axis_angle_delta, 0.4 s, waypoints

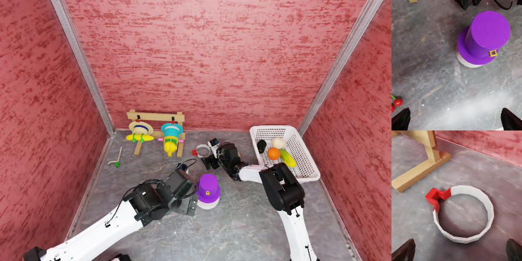R 538 -9 42, 68 55 -49, 62 -78 -1, 90. L 216 118 221, 51 -21 -84, -30 -95 6, 91. Camera -97 72 888, 69 0 -72, 1 -100 2

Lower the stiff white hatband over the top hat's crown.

right position: 1.0 0.1 1.5; rotation: 0.52 -0.81 0.26 3.9; gripper: 9.1
left position: 0.0 0.0 0.0; gripper: 9.1
